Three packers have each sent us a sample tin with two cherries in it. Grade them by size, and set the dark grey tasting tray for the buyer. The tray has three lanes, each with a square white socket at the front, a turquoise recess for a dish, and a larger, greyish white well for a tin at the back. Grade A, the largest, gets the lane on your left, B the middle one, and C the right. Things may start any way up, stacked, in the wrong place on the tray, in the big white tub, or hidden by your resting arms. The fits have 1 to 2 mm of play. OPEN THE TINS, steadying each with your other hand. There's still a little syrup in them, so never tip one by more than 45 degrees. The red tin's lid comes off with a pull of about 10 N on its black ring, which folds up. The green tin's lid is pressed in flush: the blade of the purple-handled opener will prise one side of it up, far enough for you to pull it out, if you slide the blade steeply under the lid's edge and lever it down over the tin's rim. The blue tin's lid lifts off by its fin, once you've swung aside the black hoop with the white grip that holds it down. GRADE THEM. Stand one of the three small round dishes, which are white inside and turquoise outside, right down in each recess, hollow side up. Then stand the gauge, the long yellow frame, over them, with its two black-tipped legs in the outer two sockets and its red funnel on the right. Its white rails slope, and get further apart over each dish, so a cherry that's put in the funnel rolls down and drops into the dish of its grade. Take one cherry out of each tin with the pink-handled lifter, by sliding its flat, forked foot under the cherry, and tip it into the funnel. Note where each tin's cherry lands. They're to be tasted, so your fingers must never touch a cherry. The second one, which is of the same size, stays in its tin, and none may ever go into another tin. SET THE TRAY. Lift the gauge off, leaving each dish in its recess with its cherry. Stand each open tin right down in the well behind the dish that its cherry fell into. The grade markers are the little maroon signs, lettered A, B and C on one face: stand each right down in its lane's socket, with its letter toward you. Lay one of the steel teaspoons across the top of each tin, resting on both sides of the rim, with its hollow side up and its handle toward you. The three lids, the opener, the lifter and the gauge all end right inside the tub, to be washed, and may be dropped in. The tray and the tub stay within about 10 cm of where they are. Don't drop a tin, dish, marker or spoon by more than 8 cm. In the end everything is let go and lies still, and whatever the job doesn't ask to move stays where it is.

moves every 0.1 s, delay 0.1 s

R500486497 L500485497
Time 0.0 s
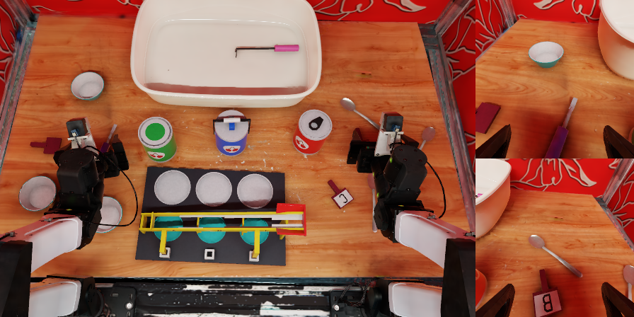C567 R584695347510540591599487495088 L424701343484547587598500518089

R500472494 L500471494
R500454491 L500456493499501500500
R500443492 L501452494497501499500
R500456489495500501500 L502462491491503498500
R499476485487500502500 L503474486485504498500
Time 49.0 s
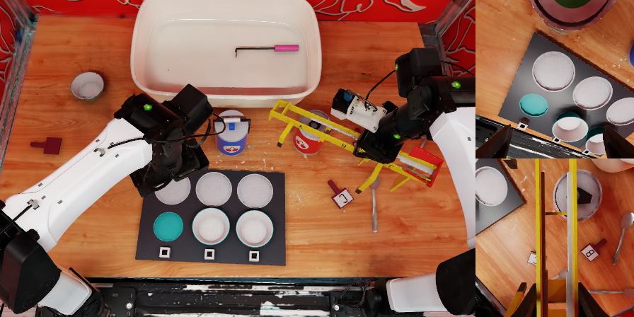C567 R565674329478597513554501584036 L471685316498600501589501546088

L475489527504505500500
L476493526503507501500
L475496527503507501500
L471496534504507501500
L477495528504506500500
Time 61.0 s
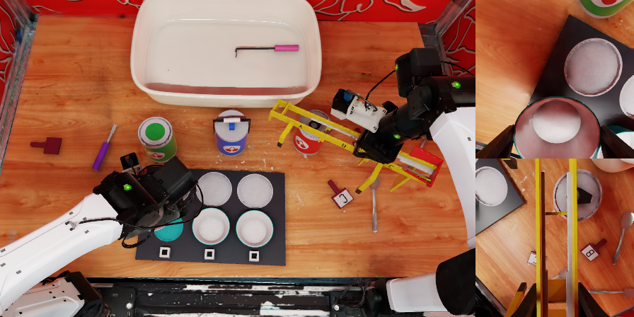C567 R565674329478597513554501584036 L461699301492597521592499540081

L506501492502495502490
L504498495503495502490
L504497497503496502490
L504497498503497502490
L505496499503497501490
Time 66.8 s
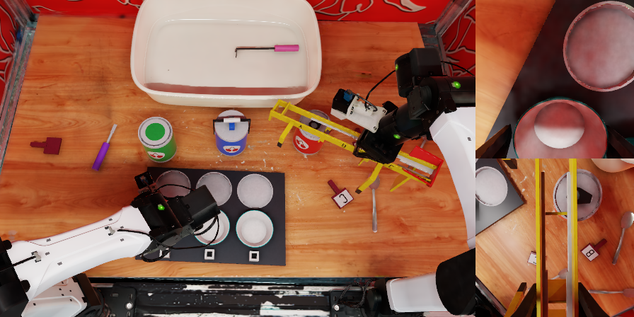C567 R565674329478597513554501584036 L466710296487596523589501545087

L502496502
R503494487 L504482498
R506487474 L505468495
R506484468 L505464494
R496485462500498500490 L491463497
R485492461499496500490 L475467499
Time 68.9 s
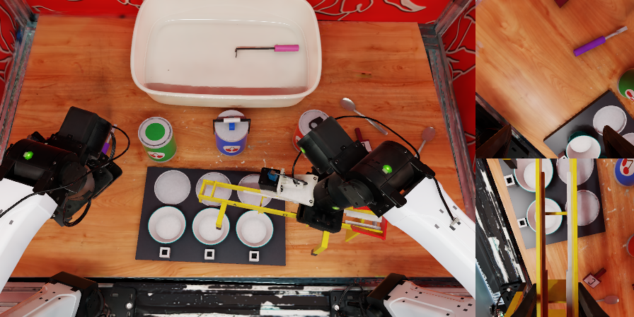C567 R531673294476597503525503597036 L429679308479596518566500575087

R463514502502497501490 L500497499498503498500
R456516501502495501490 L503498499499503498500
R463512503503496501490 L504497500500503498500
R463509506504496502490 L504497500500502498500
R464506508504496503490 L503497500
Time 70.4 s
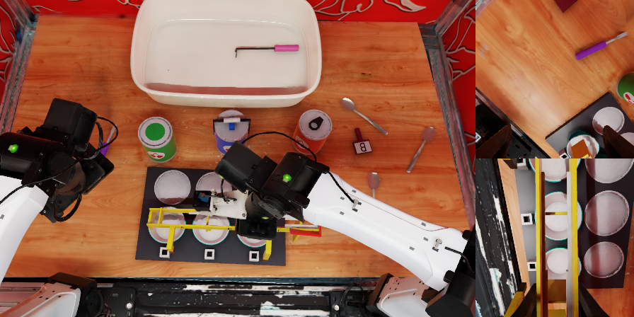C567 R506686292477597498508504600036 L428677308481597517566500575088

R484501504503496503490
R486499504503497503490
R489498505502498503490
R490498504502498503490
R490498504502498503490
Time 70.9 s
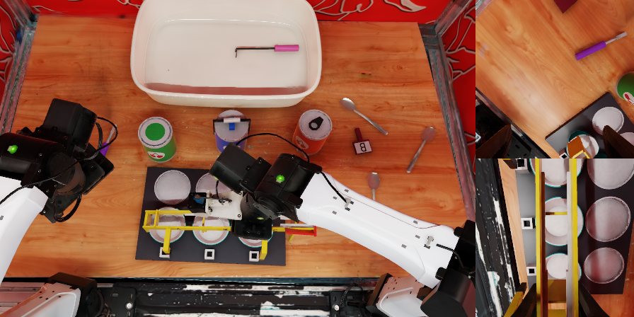C567 R504687292477597497506504600036 L428677308481597517566500575088

R490498504502498503490
R491498504502498502490
R493499502
R496499500
hold
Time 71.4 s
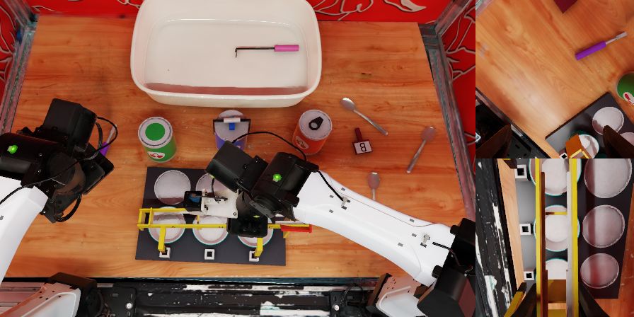C567 R502686294475597499505502600036 L428677308481597517566500575088

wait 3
R501505501
R501509501
R501514501501500500490
R502519501
R504518500
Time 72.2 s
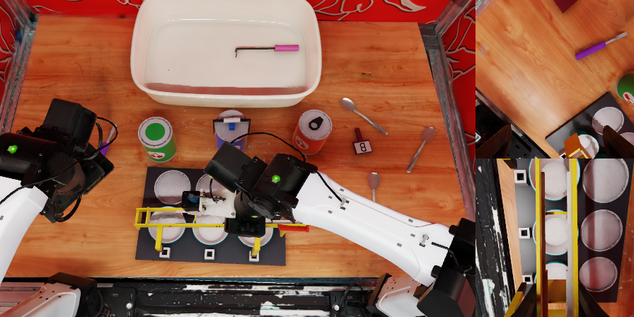C567 R501687294473596500504501600036 L428677308481597517566500575088

R503512500
R503508500
R504508499
R505508499
R506508498
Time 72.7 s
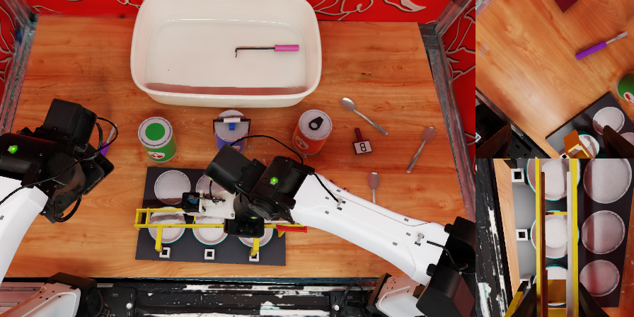C567 R500689294473596500504501600036 L428677308481597517566500575088

R505508498
R504506499
R501504500
R500503501
R500502501
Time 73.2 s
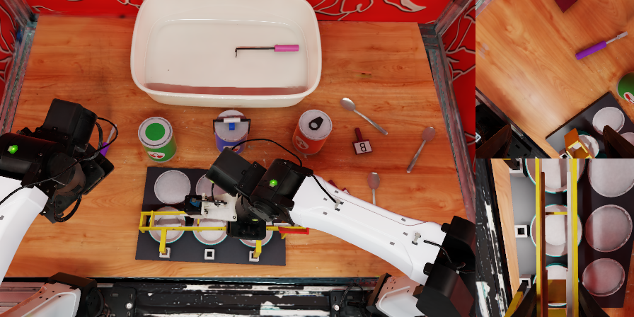C567 R502692294475597500504501600036 L428677308481597517566500575088

R500503500
R501505500
R501506500
R500508500
R500509500
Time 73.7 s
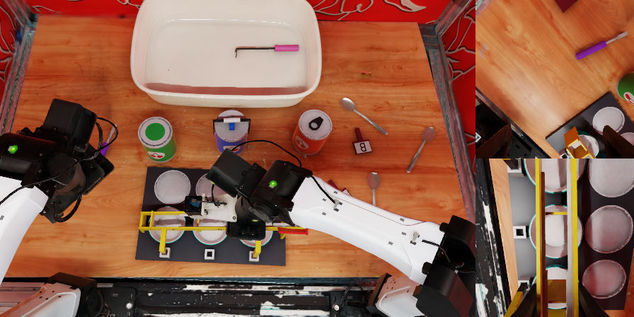C567 R501693294474597500504501600036 L428677308481597517566500575088

R500511500
R500508500
R500505500
R501505500
R501505500
R501505500
R501505500
R501505500
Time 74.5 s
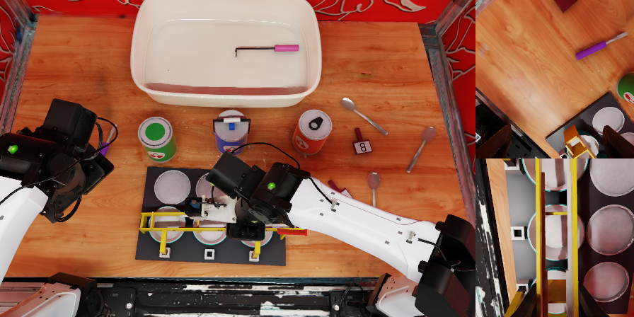C567 R501695294474597500504501600036 L428677308481597517566500575088

R501504500
R501504500
R501504501
R501503500
R502503500
R501504501
R501504500
R501503500
R501503500
R501503500500501500514
R501503500500501499513
R501504500500501499511
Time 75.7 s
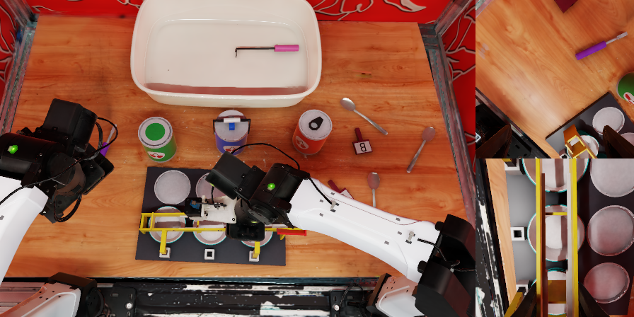C567 R501695294474597500504501600042 L428677308481597517566500575088

R501499501
R501497501
R501497500
R505481500
R509465500
R513444501500500506500
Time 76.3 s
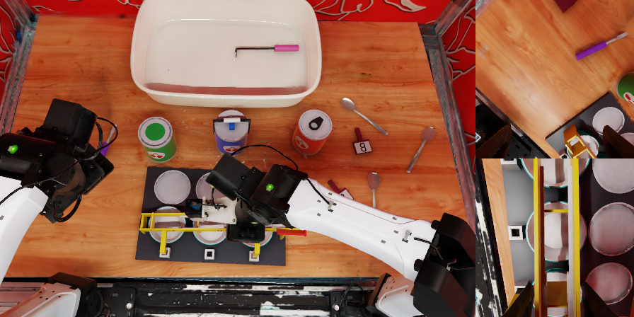C567 R502696294476597500504501600047 L428677308481597517566500575088

R516428501501500512500
R519421507501499519500
R518421512500498523500
R518442519499496523500
R517462523498495521500
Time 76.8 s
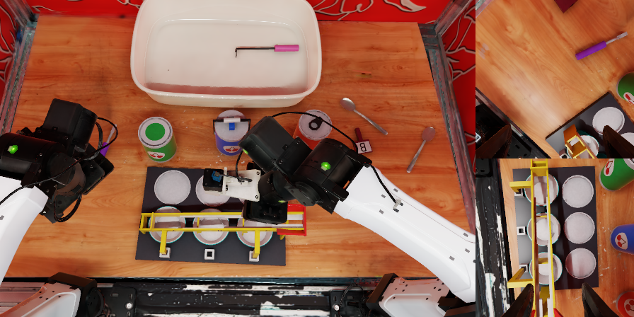C567 R506673299461592505508498600047 L428677308481597517566500575088

R516475524498493519500
R508481513499492515500
R507486514501492515500
R509491518501492516500
R514496527501494518500
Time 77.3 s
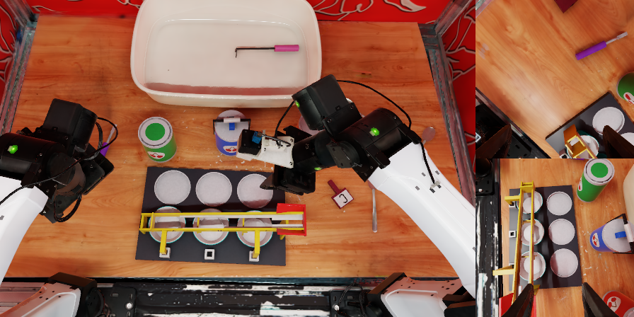C567 R515664311443582504509501600047 L428677308481597517566500575088

R512500523501494515500
R510505521501493515500
R511506521502493516500
R515508525502493518500
R512506521502494515500
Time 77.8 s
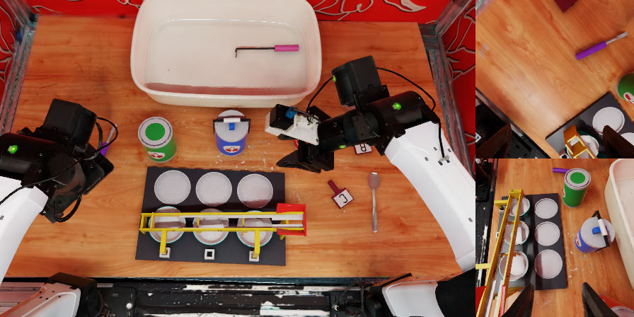C567 R524666323431572505509502600047 L428677308481597517566500575088

R511506519502494516500
R513506519503494516500
R517509523503495518500
R515508519502496515500
R514507518503495516500
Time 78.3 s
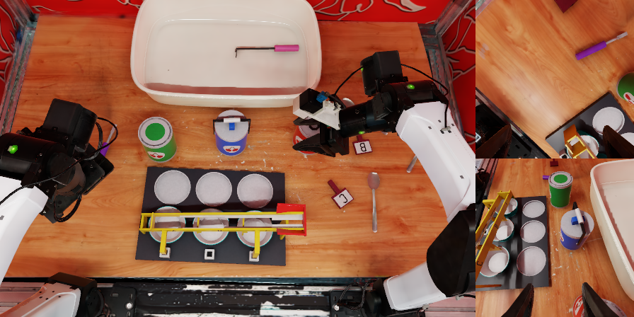C567 R532672333422563505508502600047 L428677308481597517566500575088

R515504519504495517500
R517504522504495518500
R516502520503497516500
R512499513502497516500
R508496508502497515500
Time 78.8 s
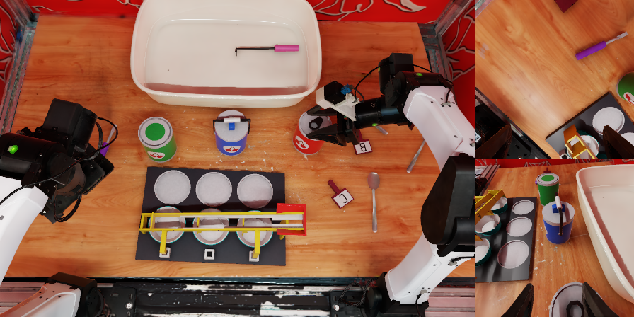C567 R541680343414551505507502600047 L428677308481597517566500575088

R506495507501497515500
R505496505500498513500
R505495504500499512500
R504494502499500511500
R504493502499500510500
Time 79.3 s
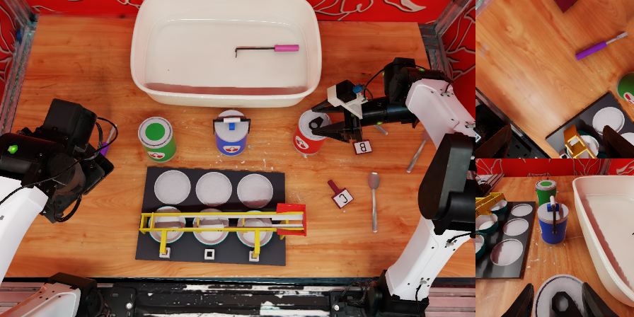C567 R545684347409541504504499600047 L428677308481597517566500575088

R504493503499500510500
R504494503498500510500
R503494502498500509500
R502493499497501508500
R500491498497501507500
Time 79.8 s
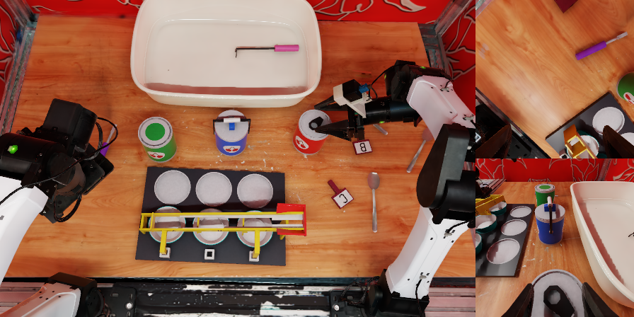C567 R547685349407537504503498600047 L428677308481597517566500575088

R500490498497501506500
R499491498497501506500
R500491498497501506500
R500492498496501506500
R500493499497501505500
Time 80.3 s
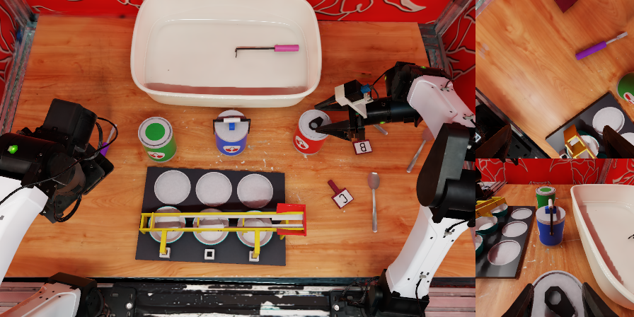C567 R547684349406534504503498600047 L428677308481597517566500575088

R500495499497501503500
R499497499
hold
hold
hold
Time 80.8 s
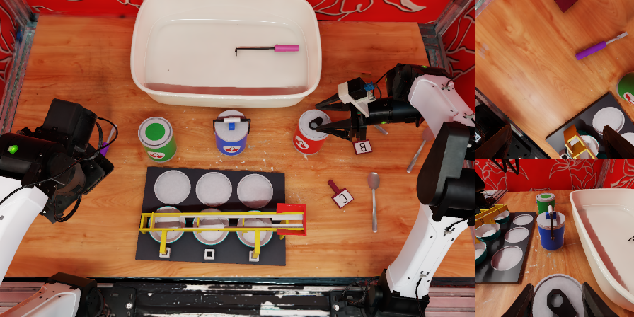C567 R547683349405530504504501600047 L428677308481597517566500575088

hold
R500500500500500499540
R500500500500500499540
R500500500500500499521
hold
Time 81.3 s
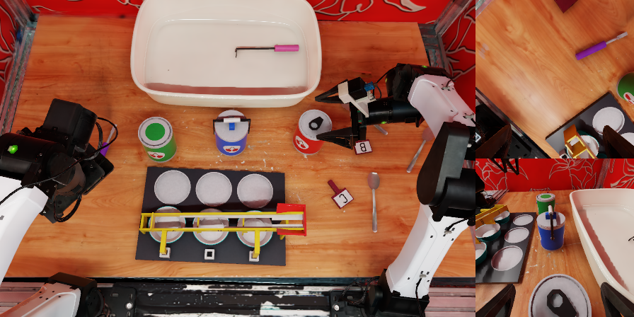C567 R547683349405530504504501600086 L428677308481597517566500575088

hold
hold
R502508501501496499500
R503516502501492499500
R503517500500492499500
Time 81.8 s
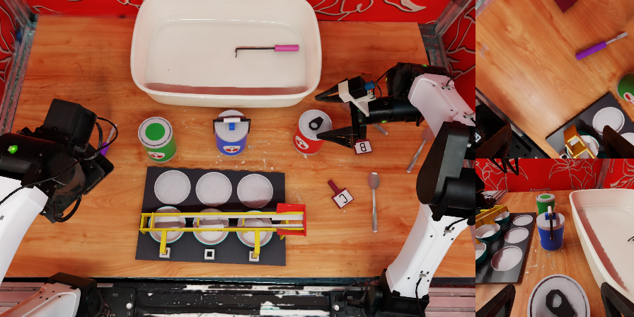C567 R547682350405530503503500600087 L428677308481597517566500575088

R502515494498494499500
R501507489498496499500
R501502492
R501512494
R501523496
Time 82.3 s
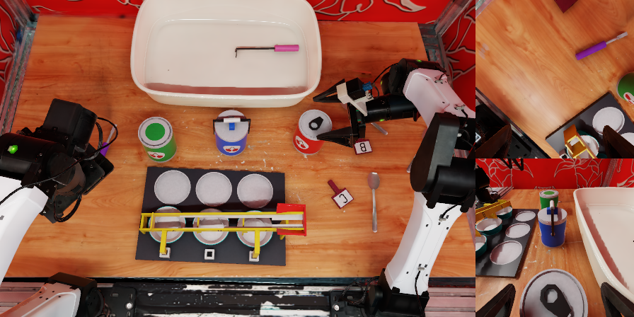C567 R547686350405530498498499600087 L428677308481597517566500575088

R501533496
R501541496
R501534497
R501529499
R501525499
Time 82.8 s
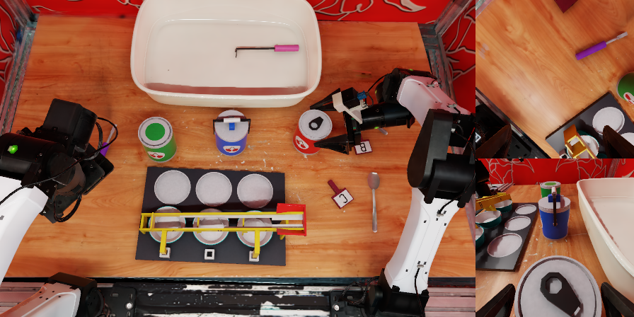C567 R547694350405530497497501600087 L428677308481597517566500575088

R501525498
R501525497
R501520497
R501518497
R501518497
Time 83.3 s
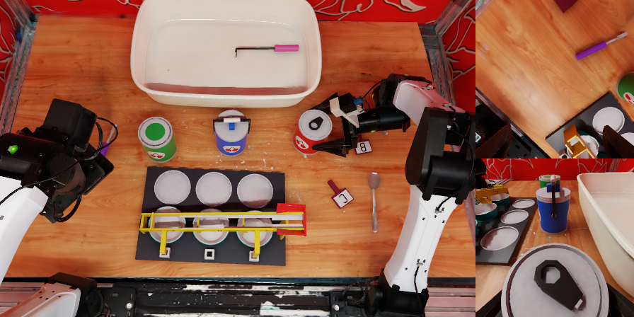C567 R548699350405530497497500600087 L428677308481597517566500575088

R501519496
R500521496
R501520496
R501517496
R501513496
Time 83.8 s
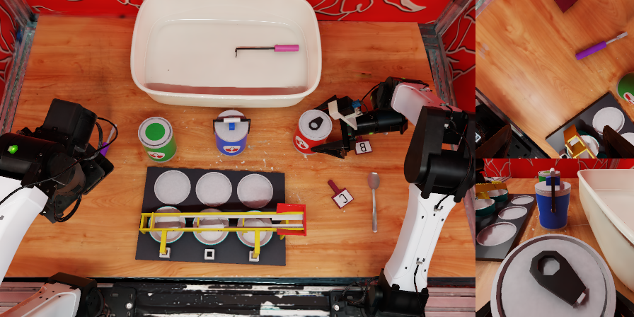C567 R548702350405530498497499600087 L428677308481597517566500575088

R501511495
R500510495
R500510495
R501510496
R501508497
R500506498
